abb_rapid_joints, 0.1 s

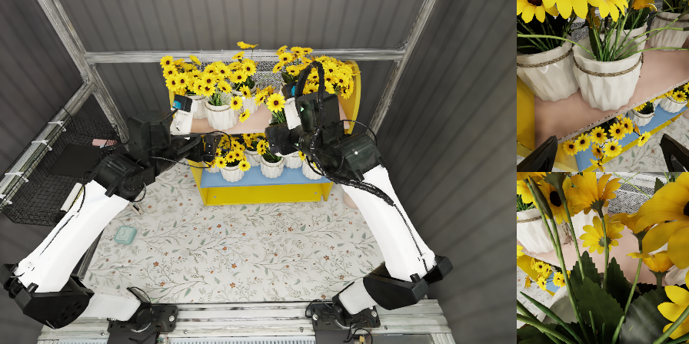R joints 29 86 117 -57 9 3, 356 -122 462, 83 33 -45, 38 -93 1, 87. L joints -34 83 99 -38 -10 -3, 367 93 444, 86 -38 -34, -41 -91 -1, 92. Camera -123 -58 879, 63 0 -78, -1 -100 -2
T_ROB_R: MoveAbsJ [29.4,85.6,116.7,-57.0,8.7,2.9], vmax, fine, tool0;
T_ROB_R: g_MoveTo 87.1;
T_ROB_L: MoveAbsJ [-34.1,82.7,99.3,-37.6,-9.8,-2.9], vmax, fine, tool0;
T_ROB_L: g_MoveTo 91.8;

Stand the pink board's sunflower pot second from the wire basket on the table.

T_ROB_R: MoveAbsJ [34.1,75.5,94.2,-40.7,13.0,4.6], vmax, fine, tool0;
T_ROB_R: g_MoveTo 71.7;
T_ROB_L: MoveAbsJ [-34.0,82.8,100.1,-38.0,-9.9,-3.3], vmax, fine, tool0;
